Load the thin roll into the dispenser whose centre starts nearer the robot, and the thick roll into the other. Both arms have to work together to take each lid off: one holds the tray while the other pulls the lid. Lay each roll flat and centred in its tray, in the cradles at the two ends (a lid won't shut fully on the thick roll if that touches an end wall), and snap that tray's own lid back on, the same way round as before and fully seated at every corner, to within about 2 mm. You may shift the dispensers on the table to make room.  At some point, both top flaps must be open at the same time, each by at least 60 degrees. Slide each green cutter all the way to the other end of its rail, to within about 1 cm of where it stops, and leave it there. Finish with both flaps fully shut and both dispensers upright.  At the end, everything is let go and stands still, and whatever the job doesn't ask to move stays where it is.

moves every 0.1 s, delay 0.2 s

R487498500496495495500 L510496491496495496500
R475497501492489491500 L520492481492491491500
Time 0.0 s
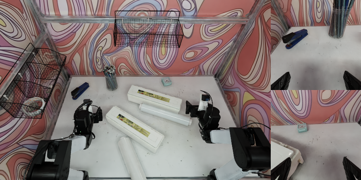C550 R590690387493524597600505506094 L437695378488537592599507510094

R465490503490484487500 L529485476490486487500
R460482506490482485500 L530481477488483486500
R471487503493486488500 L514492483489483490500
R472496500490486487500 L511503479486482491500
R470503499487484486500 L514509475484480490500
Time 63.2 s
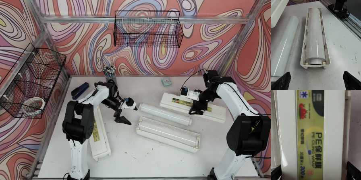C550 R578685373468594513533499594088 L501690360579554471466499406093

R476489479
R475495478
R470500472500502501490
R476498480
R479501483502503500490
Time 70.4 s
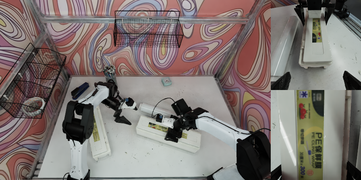C550 R545703344463592511531501595088 L501690360579554471466500406093

R505506496
R504506496
R504506496
R504506496498500497490
R504506496498500497490
R504505496498500497490
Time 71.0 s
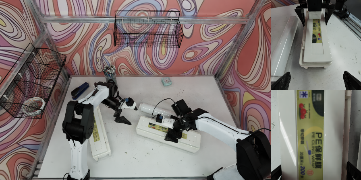C550 R545704344463592512531501595088 L501690360579554471466500406093

R504506496498500497490
R504505496
R504505496
R504505496
R503505496
R503505496
R503504497
R503504497
R503504497
R503504497
R503504497
R503504497
R503504497
R503504497
R503504497
R501501499500500500490 L494497502497493502500
R499498500501500501490 L488495505495485503500
R499498500501500501514 L481493504492478504500
R500499499501500500507 L477491504491475504500
R499499499501500500505 L477492505491474504500
R496492504502500503500 L478495504490474505500
R493489504502500504500 L478497503490473505500
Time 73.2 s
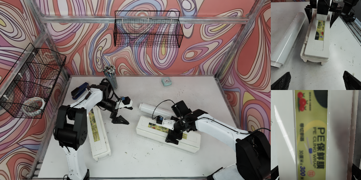C550 R547706343465593511532501595093 L496687360581555481482493402093

R493489504502500504500 L477498503490473505500
R494486503502500504500 L477498504490473505500
R494483502502500504500 L476498505491473505500
R495478500502500504500 L476500504490472505500
R494473499502500504500 L475501503490472505500
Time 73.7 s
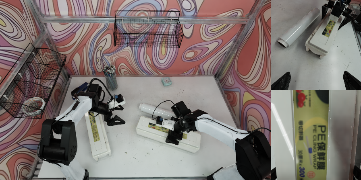C550 R547707343467594511532500595093 L488684358581559501514482403093

R494466496503500505500 L475502503490472504500
R494461494502500505500 L474503503491472504500
R494454492502501505500 L474504503490472505500
R494449491501501505500 L474504503491472505500
R481454489504505510500 L473504504491472505500
